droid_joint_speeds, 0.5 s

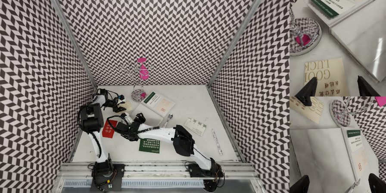R joints 71 133 114 -54 58 12, 297 123 127, 85 -13 -52, 35 -60 72, 86. L joints 10 123 89 -47 53 83, 446 246 73, 23 -76 -60, -97 -24 -6, 64. Camera -108 61 881, 63 1 -78, 0 -100 -1

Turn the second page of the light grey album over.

[0.13, 0.07, -0.19, 0.41, 0.10, -0.74, 0.00, 0.00, 0.00, 0.00, 0.00, 0.00, 0.00, 0.30]
